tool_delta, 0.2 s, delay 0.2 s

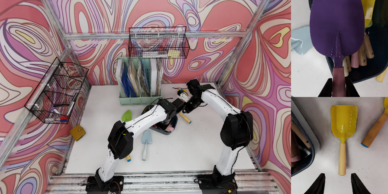R 258 754 502, -14 98 16, 82 2 58, 42. L 90 742 390, -2 98 22, 61 -16 78, 20. Camera 872, -1 78 63, 100 2 0

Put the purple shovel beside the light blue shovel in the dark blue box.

R494506496496501501501 L505517511500498492485
